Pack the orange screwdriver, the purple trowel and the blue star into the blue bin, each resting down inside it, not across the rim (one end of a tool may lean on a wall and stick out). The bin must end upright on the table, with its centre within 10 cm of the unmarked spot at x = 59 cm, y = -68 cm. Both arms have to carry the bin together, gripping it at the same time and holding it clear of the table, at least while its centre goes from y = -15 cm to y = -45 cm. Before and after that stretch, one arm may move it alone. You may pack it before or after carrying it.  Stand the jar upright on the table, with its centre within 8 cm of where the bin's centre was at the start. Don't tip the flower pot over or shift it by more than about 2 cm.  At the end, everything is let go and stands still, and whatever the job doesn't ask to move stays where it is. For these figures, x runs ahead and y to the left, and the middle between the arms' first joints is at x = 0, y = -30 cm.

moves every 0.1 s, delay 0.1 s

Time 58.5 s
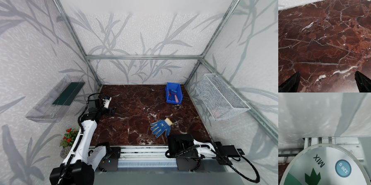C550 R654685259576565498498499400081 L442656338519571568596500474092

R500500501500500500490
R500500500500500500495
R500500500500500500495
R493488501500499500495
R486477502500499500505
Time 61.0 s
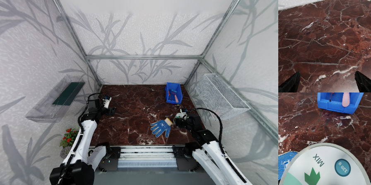C550 R585670321493571570599500511080 L442656338519571568596500474092

R419475546511475503500
R416475543511475504500
R412477538510476505500
R408477534510476505500
R405481528509477505500
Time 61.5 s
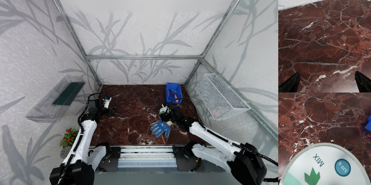C550 R553671334469572562589501545080 L442656338519571568596500474092

R405485522508479505500
R405487517507480505500
R405489514506481505500
R406490513506482504500
R406492511505482504500
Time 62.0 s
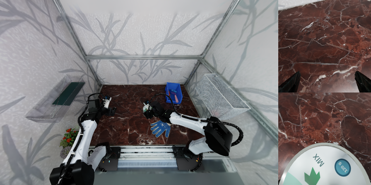C550 R516672340451570552574501567080 L442656338519571568596500474092

R409500515504484503500
R413507518503486502500
R428514522502490500500
R442517522501493498500
R462514516500496497500
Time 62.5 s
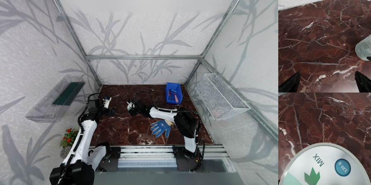C550 R481677348441567544561502579080 L442656338519571568596500474092

R474510511500497497500
R486504503500497498500
R492500500
R495497498
R496497499
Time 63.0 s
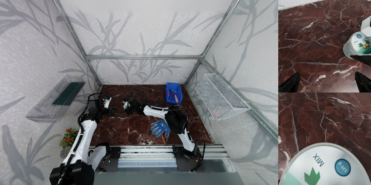C550 R473682352441569543560502580080 L442656338519571568596500474092

R495496499
R495496499
R496497499
R497500498
R499502498
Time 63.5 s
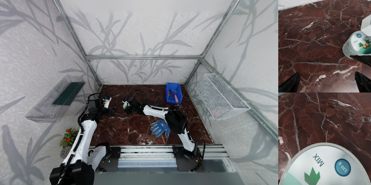C550 R472680352441568543559501581080 L442656338519571568596500474092

R500502499
hold
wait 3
R500506501
R500513501
R500517501
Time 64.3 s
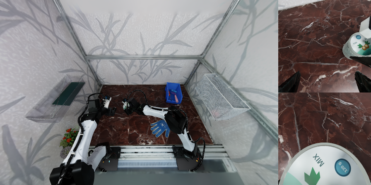C550 R472681352441569542558501581080 L442656338519571568596500474092

R500520501
R502516500
R502510500
R502506500500501500514
R501504500500501501514
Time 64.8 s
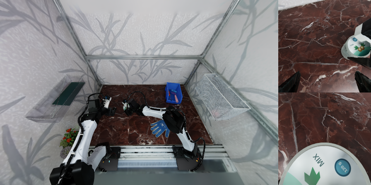C550 R472685352441569542558501581081 L442656338519571568596500474092

R502504500500501500510
R502505499
R503506499
R503506499
R510496493
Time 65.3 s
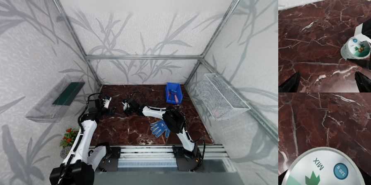C550 R472686352441569542558501581093 L442656338519571568596500474092

R517485487
R526469480 L510506497
R528443479502500503500 L520511494500502500500
R533420475504500506500 L537521489500503500500
R540414470504500506500 L548527486501503500500
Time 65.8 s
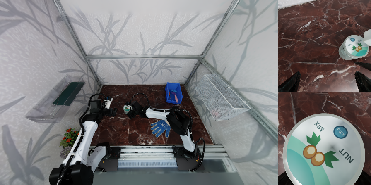C550 R481684345443572540558501581093 L446658337520571567596500472092

R543425468502500503500 L547526487502501501500
R542438468 L539522491503498500500
R534459474 L525513498504495500500
R529476478497500497500 L516508502504494500500
R519489485497500496500 L506502505504494500500
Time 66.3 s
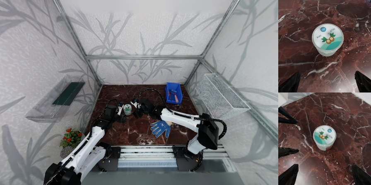C550 R494657336439566543558501581093 L465669330526573563593500463092

R513496490497500497500 L500500506504495500500
R509496493 L497501504502496500500
R507494494 L498502502501497500500
R506492495 L498503502
R505491496 L499503501
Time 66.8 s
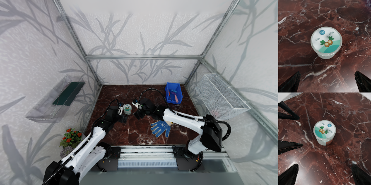C550 R497658334441569542558501581093 L467669331525571566594499466092

R505491497 L499503501
R503493498
R501497499
hold
hold
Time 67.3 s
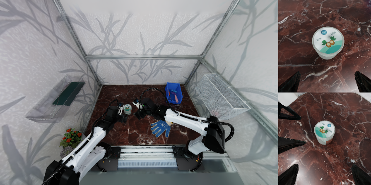C550 R498655333441569542558501581093 L466669331523571567595500467092

hold
hold
L504507508
L508513517
L512520528501501500500
L515521536
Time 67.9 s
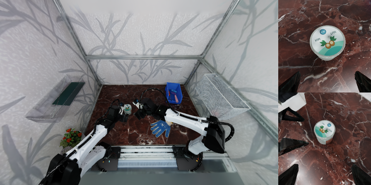C550 R498655333441569542559501581093 L467674334523573565594500467092

L515517538505501499500
L514512538506501498500
L513504536508500498500
L513499536509500497500
L512495534509500497500
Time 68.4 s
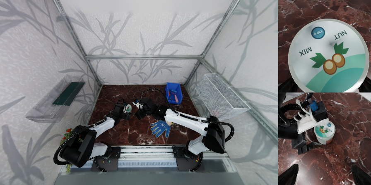C550 R498655333441569542558501581093 L471688342522576561594500466092

L510494531508500498500
L508490525507500498500
L506487519506500498500
L505486514505500499500
L504487512504500499500
